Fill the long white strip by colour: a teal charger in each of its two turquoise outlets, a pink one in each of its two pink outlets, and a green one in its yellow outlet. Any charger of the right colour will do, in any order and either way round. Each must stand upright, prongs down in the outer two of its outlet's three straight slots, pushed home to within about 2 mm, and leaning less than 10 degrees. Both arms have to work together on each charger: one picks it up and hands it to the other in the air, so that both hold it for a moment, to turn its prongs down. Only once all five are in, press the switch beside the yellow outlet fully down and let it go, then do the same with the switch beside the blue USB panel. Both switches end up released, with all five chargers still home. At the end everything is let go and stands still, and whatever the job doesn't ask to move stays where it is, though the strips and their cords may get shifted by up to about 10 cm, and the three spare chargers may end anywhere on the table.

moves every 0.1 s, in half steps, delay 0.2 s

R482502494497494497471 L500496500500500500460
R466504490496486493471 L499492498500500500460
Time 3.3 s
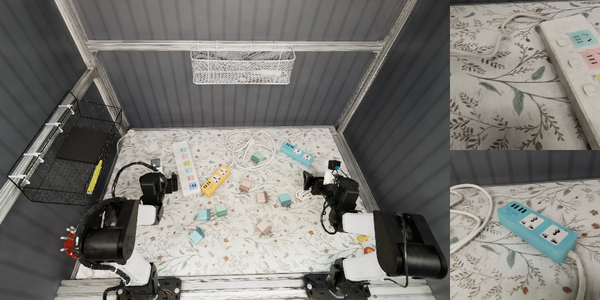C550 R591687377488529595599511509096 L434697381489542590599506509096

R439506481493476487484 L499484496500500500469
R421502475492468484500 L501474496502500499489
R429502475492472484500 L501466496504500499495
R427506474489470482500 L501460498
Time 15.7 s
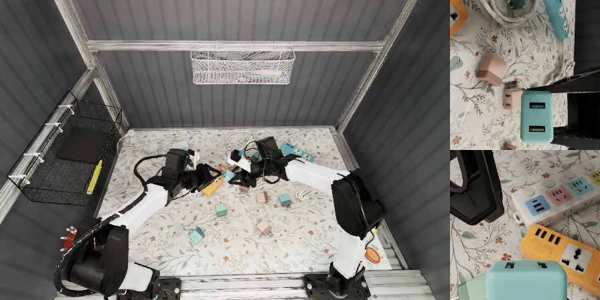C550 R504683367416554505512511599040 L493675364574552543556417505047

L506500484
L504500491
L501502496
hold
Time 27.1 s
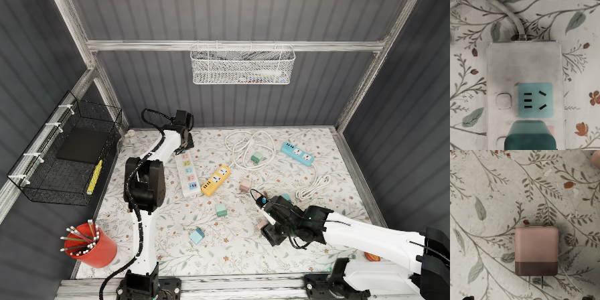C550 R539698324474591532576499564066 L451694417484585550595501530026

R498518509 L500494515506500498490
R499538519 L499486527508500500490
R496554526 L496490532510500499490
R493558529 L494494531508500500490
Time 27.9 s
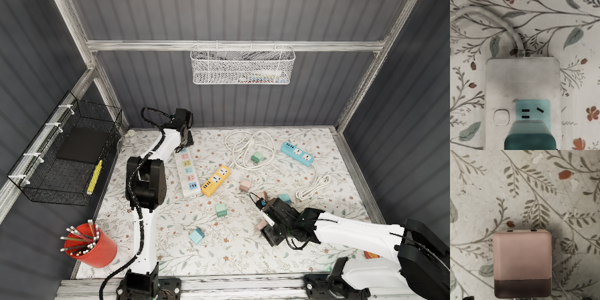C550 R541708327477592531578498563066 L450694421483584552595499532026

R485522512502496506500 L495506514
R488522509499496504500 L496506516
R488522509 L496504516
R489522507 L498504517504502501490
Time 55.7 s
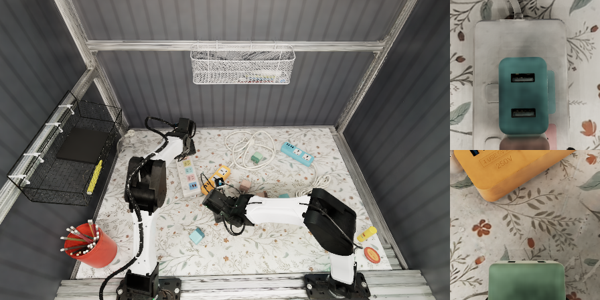C550 R498704349480581555594500534040 L452703414484586549595500531046

R485450523515450527490 L544414431505506478500
R476438525519450532490 L561424426505510465500
R471430524519450534490 L569442424503512458500
R469434516518460530490 L558466437501510465500
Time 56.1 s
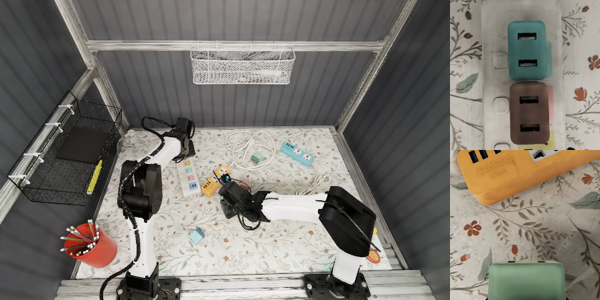C550 R502703353466579551587505550040 L454695407489587549596496529046

R471434514518458528490 L561468442504512462500
R474436513518456528490 L568462443508514459500
R475442509515462527490 L559462449507512465500
R481440513518462528490 L566450452511512462500
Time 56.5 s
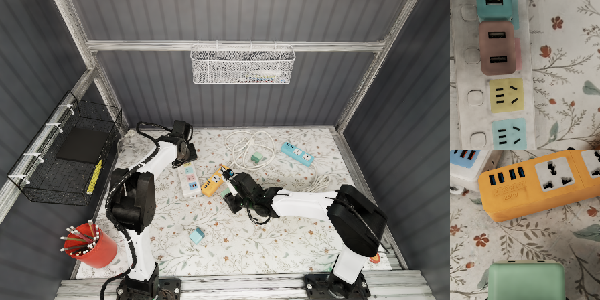C550 R502699356451573547576510564040 L461692396506588547595480525046

R480436511518458530490 L572446450512512458500
R479438508517462526490 L559458451509512463500
R482434509518460528490 L563456448508512461500
R481432507520456530490 L567452447509514456500
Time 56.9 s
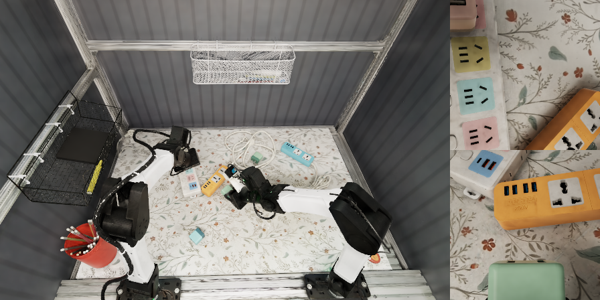C550 R503698359439568541565513575040 L468689388523585547591464521046

R480436503517462526490 L559460451509512463500
R483438505518460528490 L564454446510512460500
R483438505518456528490 L570450444511514456500
R480442503517462526490 L559456451509512463500
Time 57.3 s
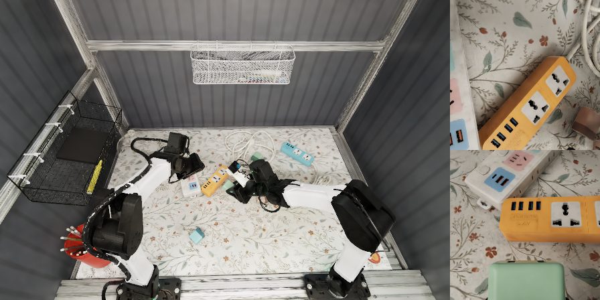C550 R504694362429561534553515584040 L475686380540580545584449517046

R482444509517462525490 L559452451508514461500
R479448508517460525490 L559452456511512462500
R481450507517460525490 L557458448509512463500
R484458502513470519490 L546460463509510471500
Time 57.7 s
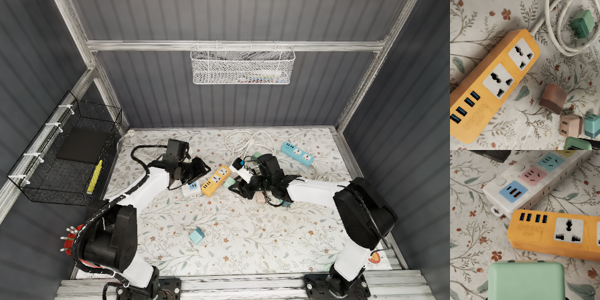C550 R505690364420554526539515591040 L482682373554571544575435513046

R483460498511472518490 L540460471509508473500
R483462498511474518490 L535462474510508475500
R484464500508474516490 L533468468508508477500
R490468501508478514490 L532466471509508479500
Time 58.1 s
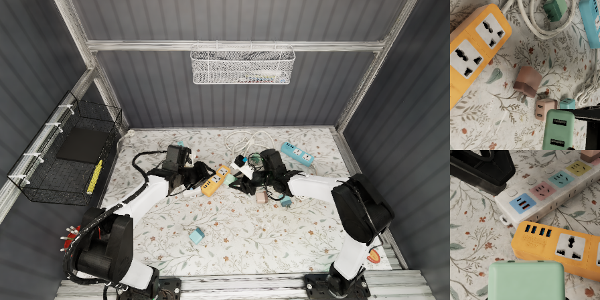C550 R505687366414548518528514595040 L488680368564564543566426511046

R490470501507480513490 L529466476509508481500
R489472497506482513490 L527468476508508483500
R489474497505482511490 L525470477508508483500
R491474496505482511490 L524472475509508485500
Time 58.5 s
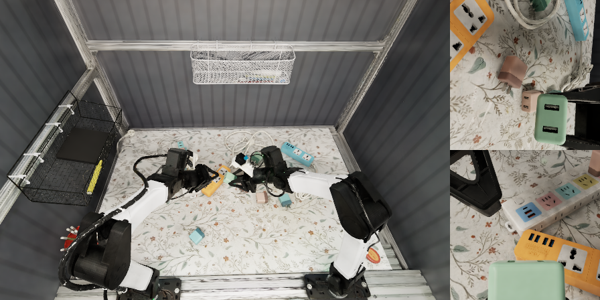C550 R505686367411544514521512597040 L491679365569559542561421509046

R491474498505484511490 L521474476509506485500
R491476496504486509490 L518476481508506490500
R490478494503488510490 L515476486508504492500
R488480495502490508490 L511478489509504494500
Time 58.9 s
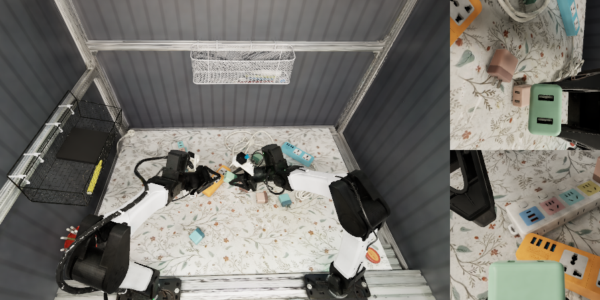C550 R505685367410542510517511598040 L492678363573555541557419509046

R489480497502492508490 L511478489509504494500
R491484498502494506490 L510478489509504494500
R495488497501496504490 L510482491507504494500
R498494499 L507488494
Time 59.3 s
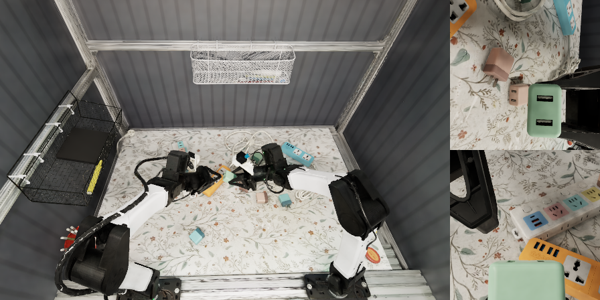C550 R504683367409540508513511598040 L493677362574554541556418507046

L503498497
hold
hold
L515508509
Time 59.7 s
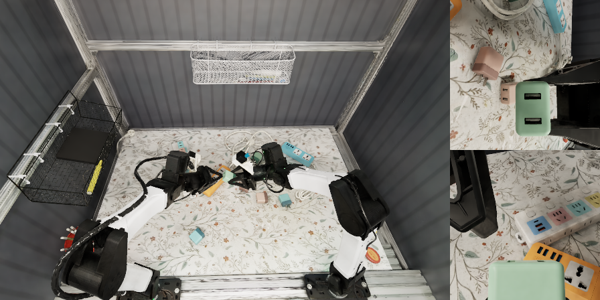C550 R503682366408539506512511599040 L494675361575551541554416504046

L527514518
L528518521
L524524529
L519516532
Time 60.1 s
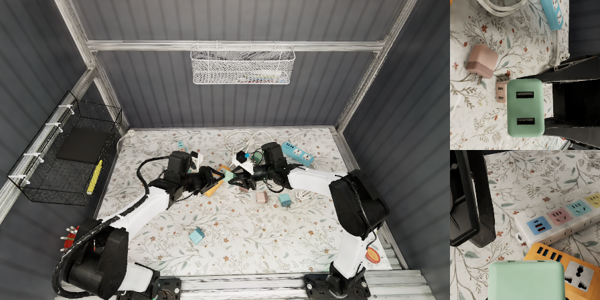C550 R503682366408539506512511599040 L497675361577550540554416503046

L519508534
L517504535504496501500
L515502533504496501500
L515502531504496501500
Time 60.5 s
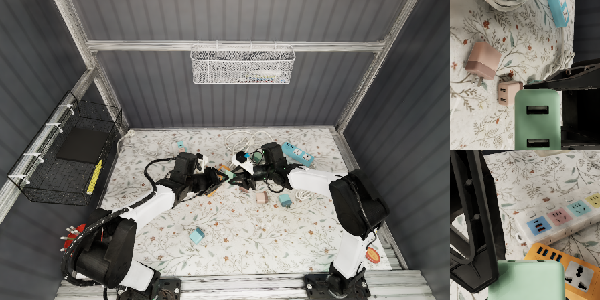C550 R503682366408539506512511599040 L500679362577551538554416505046

L515504531
L514504529
L510502528503496503500
L506500523503496503500
